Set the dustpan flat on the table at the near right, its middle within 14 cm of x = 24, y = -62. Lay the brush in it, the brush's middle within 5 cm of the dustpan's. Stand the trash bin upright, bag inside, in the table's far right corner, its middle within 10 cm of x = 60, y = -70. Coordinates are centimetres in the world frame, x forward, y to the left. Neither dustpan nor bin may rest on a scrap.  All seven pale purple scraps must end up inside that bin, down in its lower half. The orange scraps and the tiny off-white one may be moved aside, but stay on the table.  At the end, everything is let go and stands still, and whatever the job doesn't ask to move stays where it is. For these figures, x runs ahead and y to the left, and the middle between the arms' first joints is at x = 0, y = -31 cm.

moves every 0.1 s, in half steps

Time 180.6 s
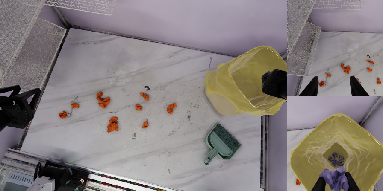C575 R598617294518578560596499471031 L420598280516555582597505478047

R529624544473496509500
R524620546475496508500
R523618544477498508500
R524620539477498506500
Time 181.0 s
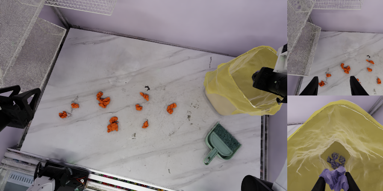C575 R600630300516584553596500472031 L420598280516555582597505478047

R518626524473498509500
R515630513469498510500
R510632498466498511500
R504634484462498512500
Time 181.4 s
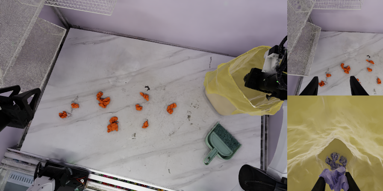C575 R601643303513588545596500472031 L420598280516555582597505478047

R498638476459498518500
R490646467457496525500
R481654466455496536500
R479648464458496539500
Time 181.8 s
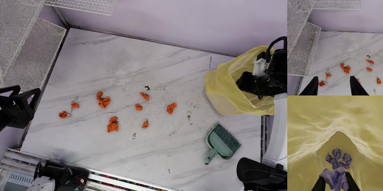C575 R599656302504594534596505473031 L420598280516555582597505478047

R481624466464496536500
R483602471473496531500
R482584478481496530500
R483580480484496527500
